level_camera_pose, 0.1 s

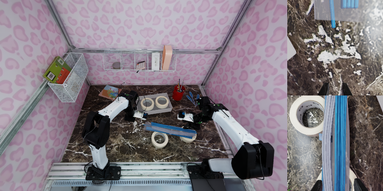R 270 718 352, -48 87 8, 17 0 99, 40. L -71 772 416, 15 99 -3, -18 0 -98, 18. Camera 871, 0 77 64, 100 0 0
R567679338452587508517500599040 L482693354515599497482500402018

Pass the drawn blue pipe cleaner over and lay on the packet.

R567678338451587508517500599040
